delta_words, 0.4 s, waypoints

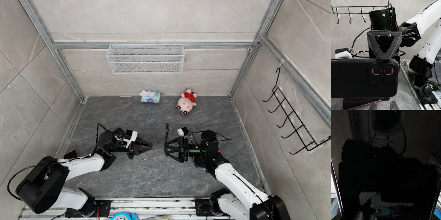R 15 659 314, -99 9 8, 9 100 -3, 74. L -69 647 321, 100 -7 -7, -8 -2 -100, 14. Camera 888, 0 77 64, 100 0 0

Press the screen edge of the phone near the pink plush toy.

R down 1 tipaway 0 close 13 L right 17 up 3 tipaway 1 tipleft 11 close 1
